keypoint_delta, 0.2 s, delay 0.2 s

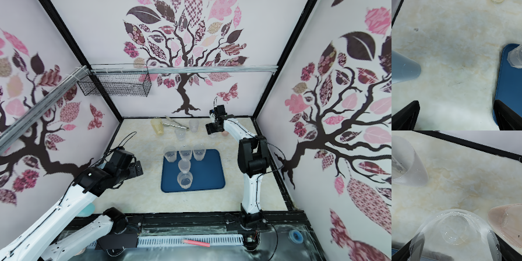R 120 683 584, -17 85 50, 95 0 32, 82. L -330 623 266, -15 83 53, 96 -1 29, 89. Camera 800, 0 77 64, 100 0 0

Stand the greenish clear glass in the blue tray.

R514463455505495494453497500 L462486467440500517467496445
